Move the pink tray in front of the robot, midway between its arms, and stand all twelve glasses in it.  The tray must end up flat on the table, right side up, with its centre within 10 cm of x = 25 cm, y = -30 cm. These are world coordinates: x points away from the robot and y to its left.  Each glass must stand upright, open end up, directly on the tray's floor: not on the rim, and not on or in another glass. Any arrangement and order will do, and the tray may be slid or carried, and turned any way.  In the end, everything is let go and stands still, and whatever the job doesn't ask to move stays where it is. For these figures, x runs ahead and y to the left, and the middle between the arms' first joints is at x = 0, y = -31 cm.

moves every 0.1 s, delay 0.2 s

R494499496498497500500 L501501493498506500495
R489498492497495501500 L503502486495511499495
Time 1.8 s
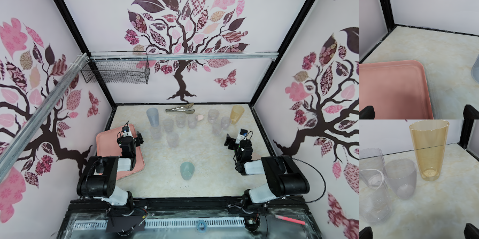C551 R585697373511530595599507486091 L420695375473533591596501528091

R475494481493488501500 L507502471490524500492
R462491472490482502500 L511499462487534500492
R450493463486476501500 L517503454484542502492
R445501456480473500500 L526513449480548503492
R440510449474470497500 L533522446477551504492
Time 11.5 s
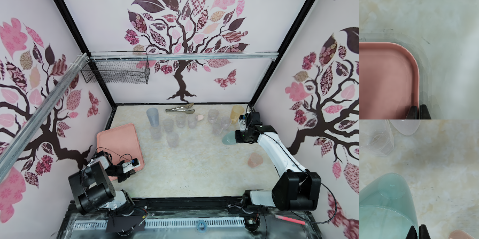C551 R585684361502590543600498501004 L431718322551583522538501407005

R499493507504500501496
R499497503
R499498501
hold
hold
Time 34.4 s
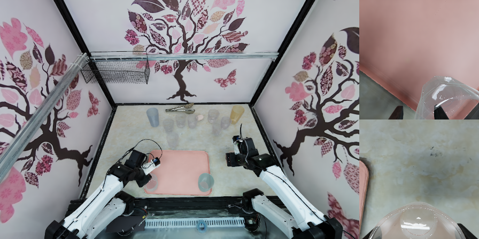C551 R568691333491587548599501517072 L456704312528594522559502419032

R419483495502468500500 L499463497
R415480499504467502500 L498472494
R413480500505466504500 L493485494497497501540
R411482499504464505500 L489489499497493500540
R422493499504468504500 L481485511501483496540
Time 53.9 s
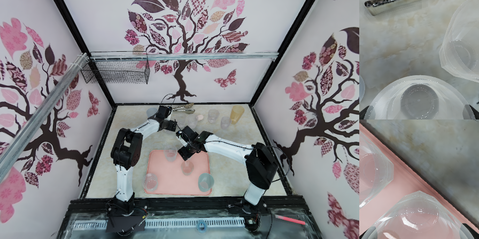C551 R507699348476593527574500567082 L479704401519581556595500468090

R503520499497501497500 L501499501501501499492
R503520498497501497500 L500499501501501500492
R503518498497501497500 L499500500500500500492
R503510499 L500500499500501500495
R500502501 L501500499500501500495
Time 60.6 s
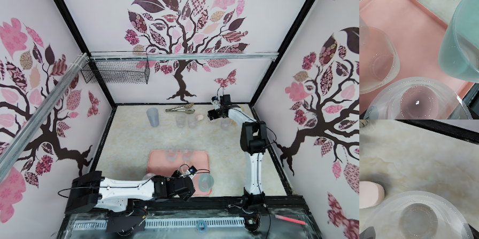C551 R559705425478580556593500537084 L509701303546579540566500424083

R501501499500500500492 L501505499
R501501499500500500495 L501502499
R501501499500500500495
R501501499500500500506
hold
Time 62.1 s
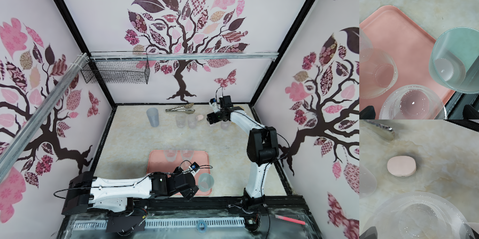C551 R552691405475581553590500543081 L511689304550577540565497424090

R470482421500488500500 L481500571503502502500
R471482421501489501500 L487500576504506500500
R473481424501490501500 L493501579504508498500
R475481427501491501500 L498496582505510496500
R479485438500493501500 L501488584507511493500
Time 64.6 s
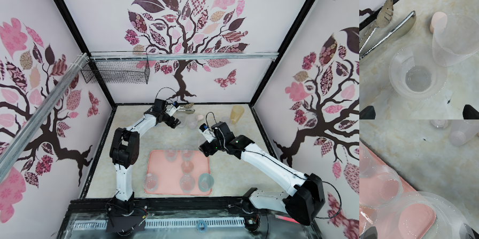C551 R532678348461580545575500566081 L491691403554570547566500424090

hold
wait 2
R499505500 L503504504
R499510499 L507508507
R498526499 L515516514
R497536500 L522522519
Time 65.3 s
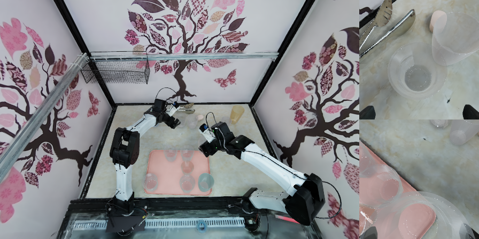C551 R532680347461581544575500566081 L491693403554570546565500424090

R495542502 L526523523
R494542506504500502500 L530522523
R492533510505500503500 L525514519503499500500
R492527512505500503500 L519507516503498500500
R492517512505500503500 L511499511503497499500
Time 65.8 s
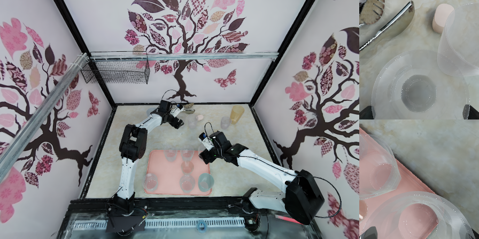C551 R533698344463583542575500566081 L499704410555572543564498423090

R493511512505500503500 L506495508503497499500
R494506509504500502500 L504495505503497500500
R495503507 L504495505503498500500
R496502506 L504495505503498500495
R497502505 L504495505503498500495
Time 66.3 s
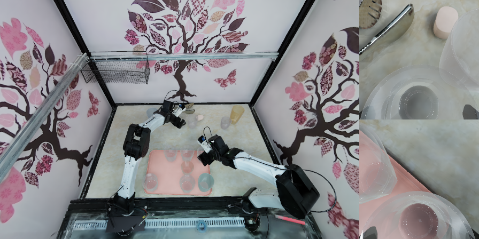C551 R532703346461580545575500566081 L500705412554572544564498423090

R498503503 L504496504503498500492
R499503502 L502497503502498500492
R499501502 L501498502501499500492
L500498502501500500492
L500498501501500499495
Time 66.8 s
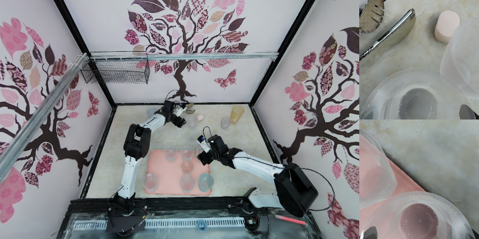C551 R531703347460580545575500566081 L501705413553571546566500425083

L501498501501500499506
hold
hold
R501500500500500500514 L497494496
R500500500500500500509 L495489492
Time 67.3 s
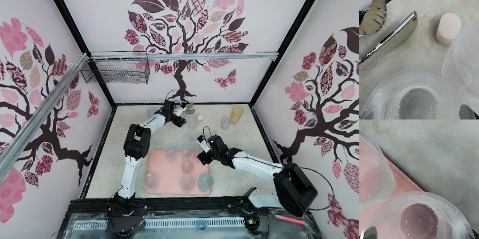C551 R531703347460580545575499566081 L501704414553570547566500425083

R500493499500500500507 L486473481
R501486499 L477455471500499500500
R502465499 L462439457500497500500
R502444499 L450428451502496499500
R510432506500503500500 L437437444502495499500
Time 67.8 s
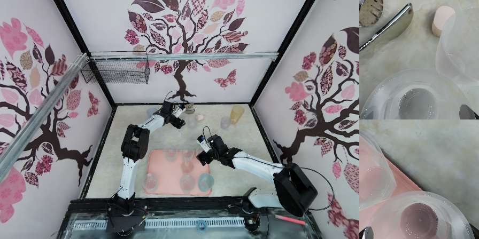C551 R531702347461580545575499566090 L499702408553572546566499425083

R521436509498506499500 L431454440501496500500
R542461520495513497500 L436473431499497500500
R557481529493517496500 L443485424498498500500
R566497538492521497500 L456490416498498500500
R567503545493522498500 L464489413499498499500
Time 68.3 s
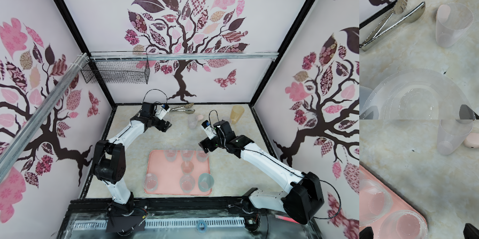C551 R536677356463576554581498559090 L474681387548570553573501432083

R565503550495522499500 L475492421499498499500
R564499553497522500500 L481496430498498499500
R564496555498522501500 L489503448497498500500
R565495556499523501500 L492509461495498500500
R566495556499525501500 L494511476494498501500
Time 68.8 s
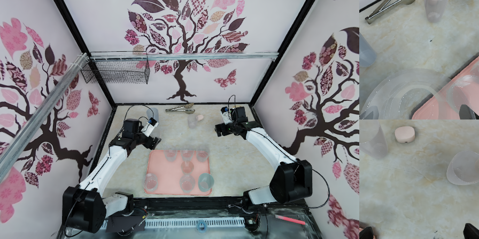C551 R564678379484580558596499529090 L463675358546567558576503436083

R566496555499525501500 L496511485495499501500
R558497546499523501500 L497509489495499501500
R551499537498521501500 L498508490496500501500
R536500522497516501500 L498507490496500501500
R526499514497512501500 L498507491497500501500
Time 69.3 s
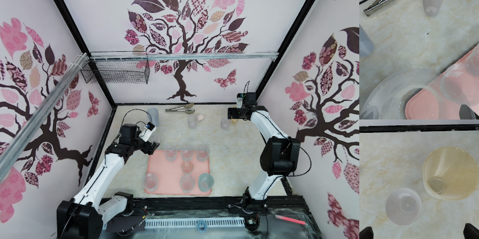C551 R590678405503579562600499496090 L461676352545568558578502437083

R515500503497508501500 L498506492
R509500498497505501500 L499504494
R506501495497503501500 L500501497
R506501496498502501500
R506500497498502501500
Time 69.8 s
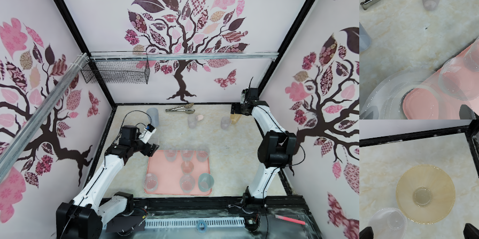C551 R595677410508579561599499488090 L461678350545570556578501437083

R506500497498502501500
R504500497
R502500498
R500502499
hold
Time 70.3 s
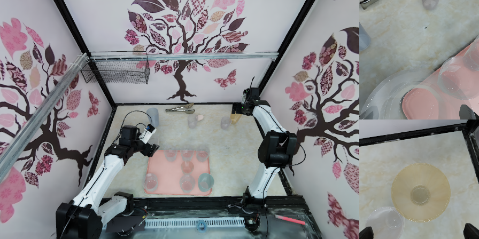C551 R596677409508580560599500486090 L461678350545570556578501437083

hold
hold
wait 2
R502503504 L500505500
R503508508 L500511499
R506518517 L500526497
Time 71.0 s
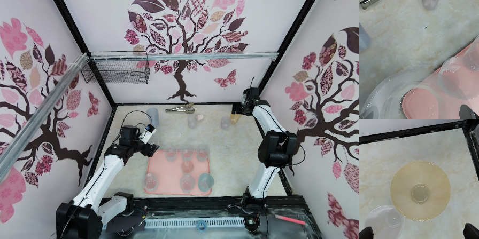C551 R596678409508580559599500486090 L461678349544570555578500437083

R507525525 L500536498
R507528531 L500542501503500499500
R505527532503499499500 L501540507505500499500
R503518527504499499500 L502529513506500498500
R502509522505499499500 L503522515507500498500
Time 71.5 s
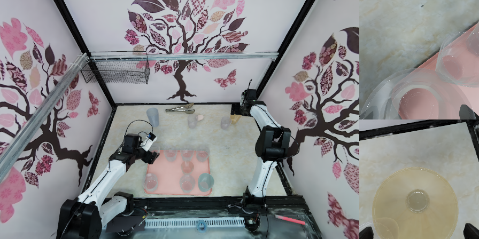C551 R599690416509583556599499485090 L460696344544574551577498437083

R501499515505499499500 L503512515507500498500
R501494511505499499500 L503507513507500498500
R500494508504499499500 L503501511505500498500
R500495506503499499500 L502499509504499498500
R500497505502499499495 L502498507
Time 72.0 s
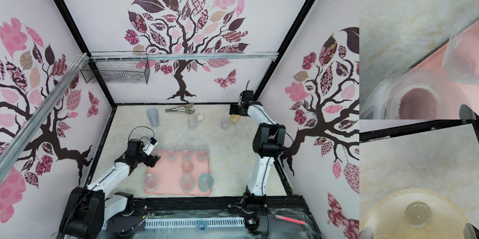C551 R599693420509581557599500485090 L460704346544572554577500437083

R500497505502499499495 L502499505
R500498504502499499492 L501500504
R500499502501499500492 L501501504
R500500501501499500492 L500501503
R499500501501499500495 L500500502
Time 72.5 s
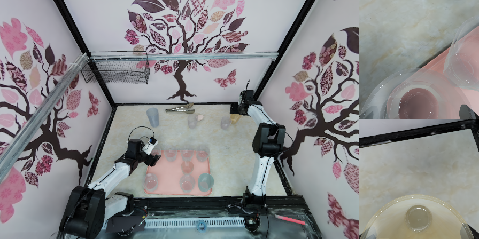C551 R600692422509581559599499485083 L461703347545570556578500437083

R499500501501499500495
R499500500500500500506
hold
R499494499 L500500500500500500514
R499486499 L500500500500500500508
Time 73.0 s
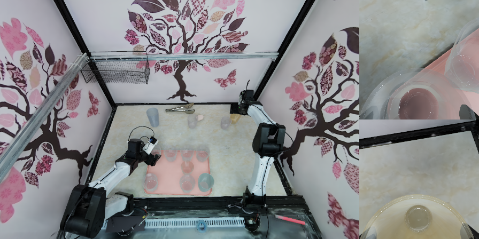C551 R600692422509580559599499485083 L461703348545570556578500437083

R499465497 L500493500500500500506
R498445496500499500500 L499487499
R493427485500496500500 L500467500
R488422470498494500500 L501447502
R479436445496488501500 L506442511
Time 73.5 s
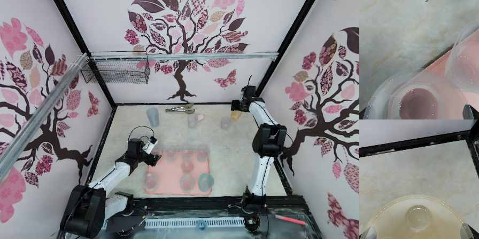C551 R600679424509578562599499486083 L461701348545569556578500437090

R472441426496484500500 L508452516497500501500
R464454410498480500500 L517480527493500502500
R459466407500477500500 L524499539491500503500
R452483410500475500500 L539509550492500502500
R446490417501474500500 L549507558496499501500
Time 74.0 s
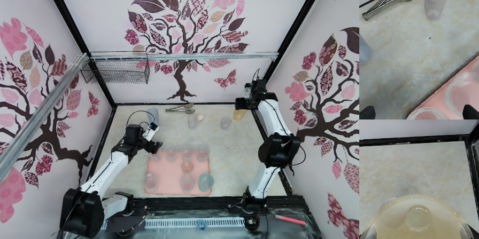C551 R594663403501581559600499500083 L465682359546566559577502437090

R441493423501475501500 L561500560
R439493425502476501500 L566496560503497499500
R437493426502478501500 L569496556503496499500
R435496426500479501500 L569498553503496499500
R435499428499481501500 L559500545502495500500
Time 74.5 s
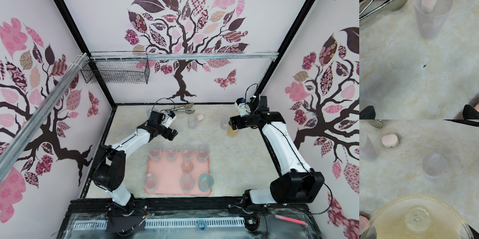C551 R574660371483580557595498530083 L488688381547571552575499434090

R438502430497484501500 L549502538501495500500
R443504432496487500500 L531502525500496501500
R447504434496490500500 L519502517498496502500
R458504443497493499500 L506503506497497502500
R467504452497497499500 L501502502498498502500
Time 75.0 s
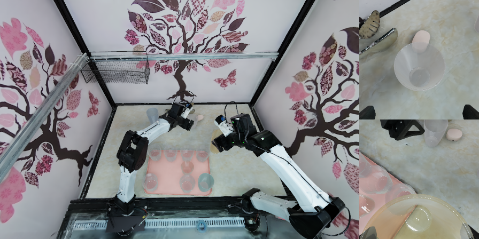C551 R541658340462579549578499563083 L512689399547568556576500435090

R483504469498501499500 L498503498498498503500
R493503481499504499500 L498503498498499503500
R502503491499506498500 L499503498498499503500
R507502496500506498500 L499502498498499502500
R508502497500504498500
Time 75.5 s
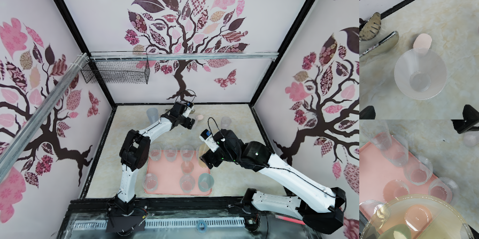C551 R529658326457579543572501570083 L512689400546569556577500437090

R508502498500503498500
R507502497499503498500
R507502497499503498500
R506502497
R504500498
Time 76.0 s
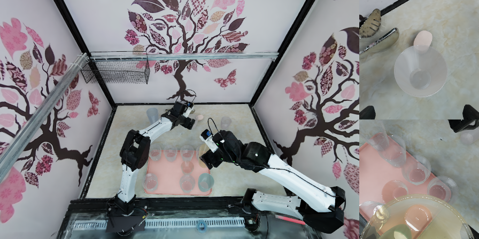C551 R530659326459580545574500567083 L512689399544570556578500437090

R503499499
R502499499
hold
hold
hold
